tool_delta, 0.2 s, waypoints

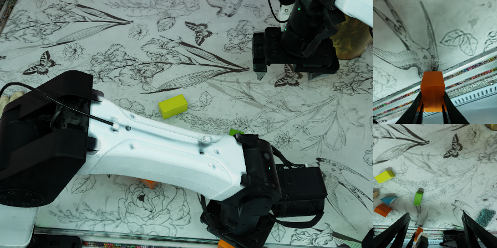R 182 515 449, 1 99 17, 100 0 -2, 89. L 87 653 199, 1 100 0, 85 -1 -53, 30. Camera 701, 1 83 55, 100 -1 0

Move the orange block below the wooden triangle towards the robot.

R500500500500500500499 L519496488502499473470
